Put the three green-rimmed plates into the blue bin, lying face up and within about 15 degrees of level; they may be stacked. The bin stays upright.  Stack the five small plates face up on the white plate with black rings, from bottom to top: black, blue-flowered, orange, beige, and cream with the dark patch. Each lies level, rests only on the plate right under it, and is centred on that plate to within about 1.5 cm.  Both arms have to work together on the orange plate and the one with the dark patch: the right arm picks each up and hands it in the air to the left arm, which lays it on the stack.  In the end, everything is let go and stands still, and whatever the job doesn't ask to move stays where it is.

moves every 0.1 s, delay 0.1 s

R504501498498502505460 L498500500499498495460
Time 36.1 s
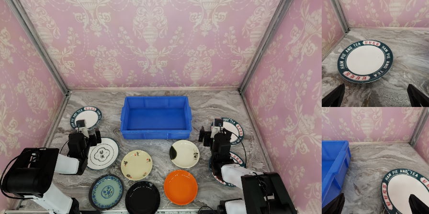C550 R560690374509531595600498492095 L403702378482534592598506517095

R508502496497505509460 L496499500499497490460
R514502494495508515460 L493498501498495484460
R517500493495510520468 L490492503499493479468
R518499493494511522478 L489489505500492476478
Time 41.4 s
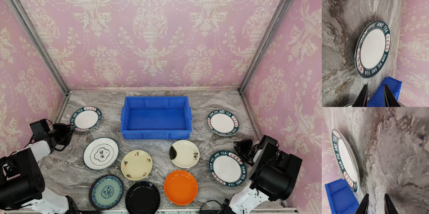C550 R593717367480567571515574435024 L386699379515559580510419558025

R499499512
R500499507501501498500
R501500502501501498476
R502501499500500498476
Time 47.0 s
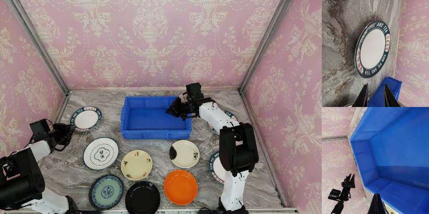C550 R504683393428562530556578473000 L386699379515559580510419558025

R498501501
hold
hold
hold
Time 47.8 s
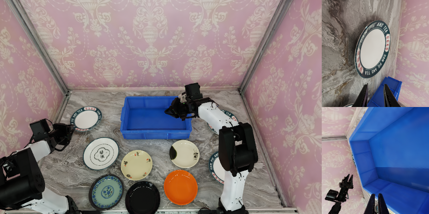C550 R506686392430564531557577472023 L386699379515559580510419558025

R537494491498512500500
R542488492500514500500
R546488489500516500500
R550491488499517500500
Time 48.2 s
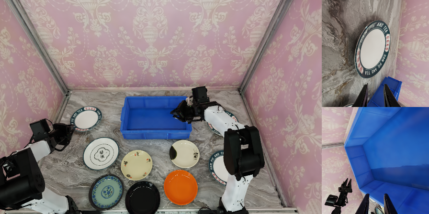C550 R518685390435565539554576464023 L386699379515559580510419558025

R549494488499517500500
R548497488499517500500
R548499487499517499500
R548499487499517499500
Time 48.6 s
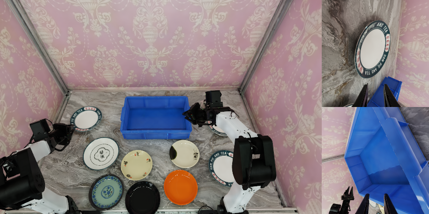C550 R532686387443567548549574454023 L386699379515559580510419558025

R546500487500517500500
R547502487500517500500
R547504486500517500500
R546504487500517500500
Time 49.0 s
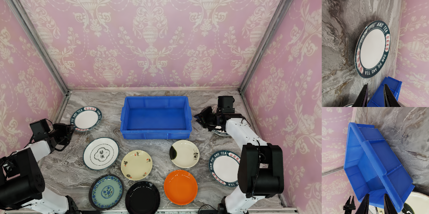C550 R547688384452568556542573446023 L386699379515559580510419558025

R545505486501517500500
R545506485501517500500
R544507485501516500500
R545507486501516500500
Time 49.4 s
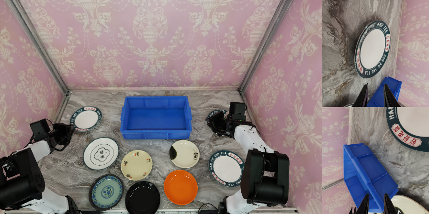C550 R559690381461569562534573440023 L386699379515559580510419558025

R544507486502516500500
R543508486502516500500
R543508485502516500500
R540507486502515500500
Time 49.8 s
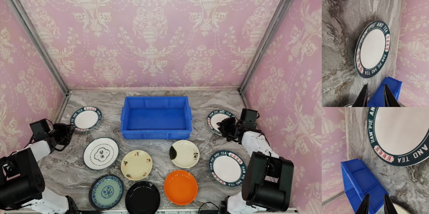C550 R574695378473569567524573435023 L386699379515559580510419558025

R536506487503514500500
R529504489503512500500
R523502490503510500500
R519501491502508500500
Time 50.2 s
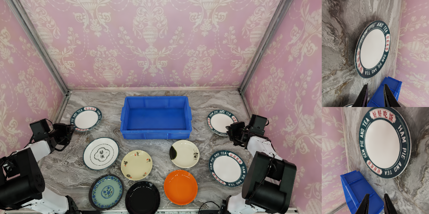C550 R583697376480568570518573434023 L386699379515559580510419558025

R517501492502507500500
R514501491501506501500
R512503491501506501500
R510504491500506501500
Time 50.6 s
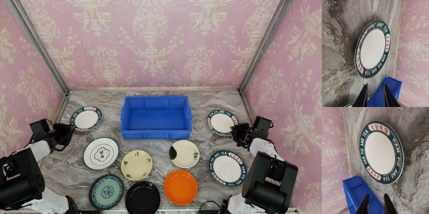C550 R587697375484567572515574435023 L386699379515559580510419558025

R509505491500505501500
R510505491500505501500
R509505491500505502500
R505505491500504502500
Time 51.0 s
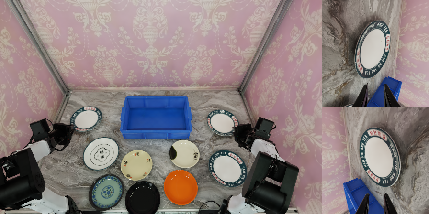C550 R590697374487567573514575435023 L386699379515559580510419558025

R502505492499503502500
R501505492499503502500
R501504493499503502500
R501504493499502502500
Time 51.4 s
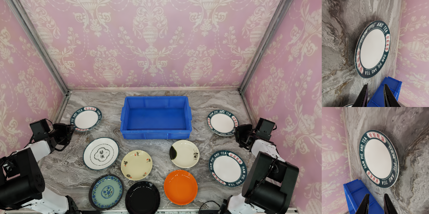C550 R590698374487567573512574434023 L386699379515559580510419558025

R501503494
R501500496
R499498498
R499497499
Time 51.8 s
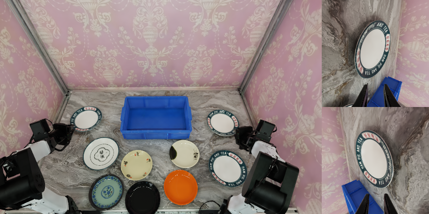C550 R590699372487568573511574433023 L386699379515559580510419558025

R500497500
hold
hold
hold
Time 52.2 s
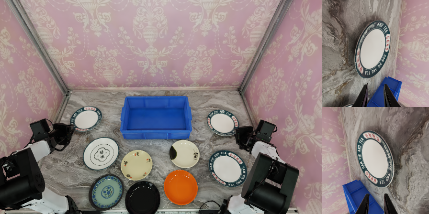C550 R591699372488567573511574434023 L386699379515559580510419558025

hold
R499514501
R498525502
R498533502
R499529503
R499522506
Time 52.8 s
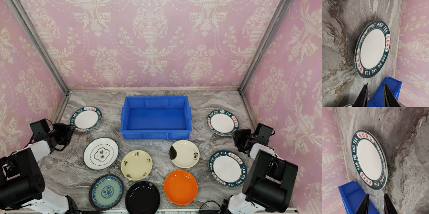C550 R590707372487568572510573433023 L386699379515559580510419558025

R500517508
R500517508
R499519505
R499513504
